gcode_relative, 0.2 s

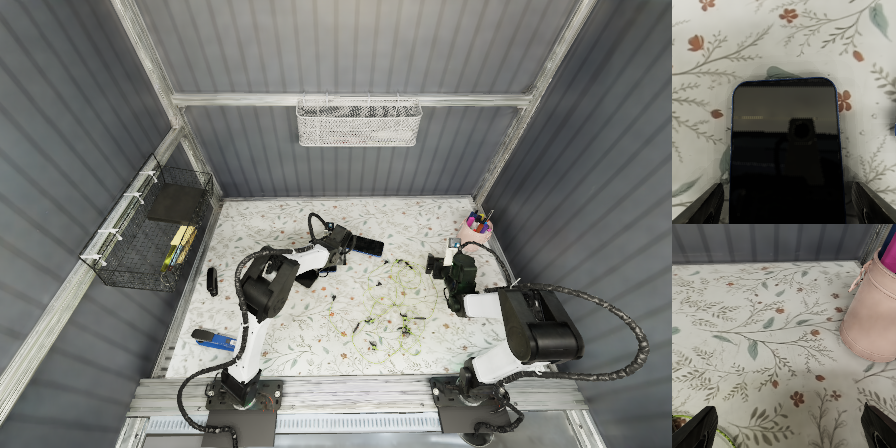R 389 -323 84, 89 -14 -43, -12 -99 6, 94. L 449 84 18, 57 8 -82, 1 -100 -9, 84. Camera -117 54 894, 63 0 -77, -1 -100 -1

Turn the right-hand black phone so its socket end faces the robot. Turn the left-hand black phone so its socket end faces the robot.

T1 G91 G1 X6.9 Y17.0 Z2.3 A-0.9 B2.0 C4.9 S94.0
T2 G91 G1 X-0.4 Y-0.6 Z26.4 A-0.1 B-0.1 C0.0 S84.3
